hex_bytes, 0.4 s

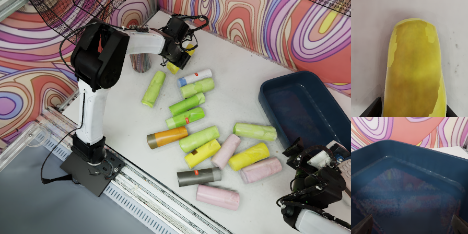R 436 608 142, 54 32 78, 81 7 -59, 92. L 13 676 559, 24 87 44, 80 8 -59, 59. Camera 699, -1 92 39, 100 1 0

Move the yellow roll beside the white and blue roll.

8008008008008008000008117FE7F87FE80E806583
